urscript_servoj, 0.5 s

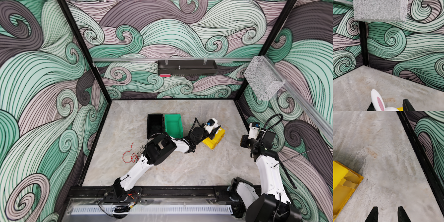R joints -26 53 35 -26 -9 -8, 265 -408 157, 71 -18 -68, -26 -97 -1, 24. L joints -57 141 89 56 0 0, 356 -259 164, 54 -84 9, -84 -54 -1, 31. Camera -129 61 880, 64 0 -76, 0 -100 0
servoj([-0.4606, 0.9257, 0.6123, -0.4611, -0.1488, -0.1390]) # right
rq_move(189) # right
servoj([-0.9982, 2.4598, 1.5573, 0.9842, -0.0078, 0.0046]) # left
rq_move(169) # left

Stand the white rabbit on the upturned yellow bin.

rq_move(190) # right
servoj([-0.9976, 2.4539, 1.5579, 0.9612, -0.0046, 0.0055]) # left
rq_move(34) # left
